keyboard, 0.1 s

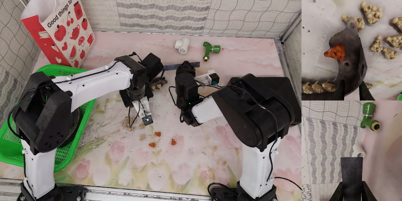R 130 627 466, 14 22 97, 15 96 -24, 26. L -64 673 341, -6 99 15, -92 1 -40, 22. Camera 711, -1 89 45, 100 2 0

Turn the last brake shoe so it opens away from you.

R> x26 L> r1 w1 x2
